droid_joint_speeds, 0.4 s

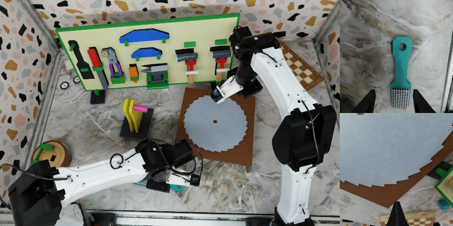R joints 15 124 118 -82 2 -102, 414 -200 134, 4 -3 -100, 89 46 3, 0. L joints -61 96 62 -55 -1 39, 146 51 63, 4 -2 -100, -98 18 -5, 52. Camera -13 -21 860, 44 7 -90, 3 -100 -6

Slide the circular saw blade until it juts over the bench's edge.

[0.00, 0.00, 0.01, -0.01, 0.00, 0.00, 1.00, 0.01, 0.00, 0.00, 0.00, 0.01, 0.01, 0.43]
